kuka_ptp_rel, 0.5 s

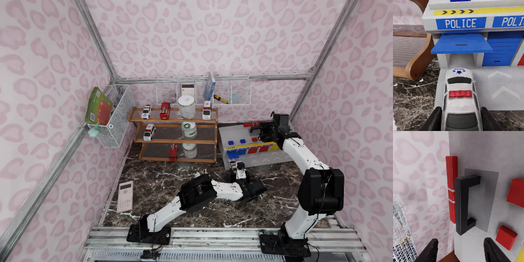R joints 3 100 82 -19 -7 85, 507 -252 209, 77 18 -61, -60 -12 -79, 47. L joints -69 142 100 -18 -71 -57, 338 -114 49, 94 20 -29, 20 -98 -3, 39. Camera -133 25 898, 66 9 -74, 8 -100 -5

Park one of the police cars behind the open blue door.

R: PTP_REL {A1 0.00, A2 -0.01, A3 0.00, A4 0.00, A5 0.00, A6 -0.08}
R: GRIP(47.8)
L: PTP_REL {A1 1.89, A2 -1.52, A3 -7.84, A4 20.11, A5 1.97, A6 12.34}
L: GRIP(0.0)
